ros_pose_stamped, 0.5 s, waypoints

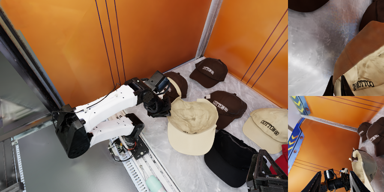R 212 -50 269, 66 74 14, 28 -6 -96, 45. L 177 272 101, 50 -25 -83, 66 -50 56, 13. Camera -129 0 700, 35 54 -77, 83 -55 0
right_pose: {position: {x: 0.2124, y: -0.0496, z: 0.2694}, orientation: {x: -0.636, y: 0.156, z: -0.356, w: 0.667}}
right_gripper: {position: 0.0447}
left_pose: {position: {x: 0.1774, y: 0.2724, z: 0.1013}, orientation: {x: 0.849, y: 0.439, z: 0.173, w: 0.238}}
left_gripper: {position: 0.0125}

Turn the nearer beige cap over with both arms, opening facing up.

right_pose: {position: {x: 0.2210, y: -0.0692, z: 0.2651}, orientation: {x: -0.674, y: 0.158, z: -0.328, w: 0.643}}
right_gripper: {position: 0.0455}
left_pose: {position: {x: 0.1784, y: 0.2947, z: 0.0597}, orientation: {x: 0.878, y: 0.294, z: 0.288, w: 0.246}}
left_gripper: {position: 0.0000}
